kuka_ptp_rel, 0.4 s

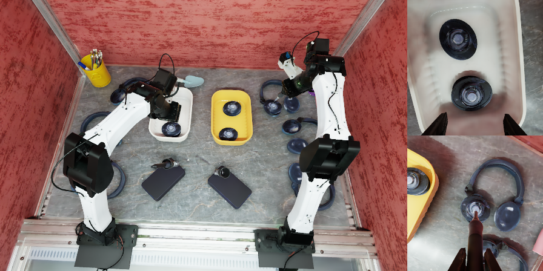R joints -5 127 133 -75 -9 -31, 504 -315 190, 37 13 -92, 48 -88 7, 16. L joints -24 116 100 -56 -1 -15, 422 119 119, 29 -10 -95, -16 -98 6, 57. Camera -26 -18 901, 43 0 -90, 3 -100 1

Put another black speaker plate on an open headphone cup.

R: PTP_REL {A1 0.00, A2 2.47, A3 0.69, A4 -0.39, A5 -0.02, A6 -0.02}
R: GRIP(0.0)
L: PTP_REL {A1 -0.15, A2 6.43, A3 0.32, A4 -0.59, A5 -0.23, A6 -0.13}
L: GRIP(58.7)
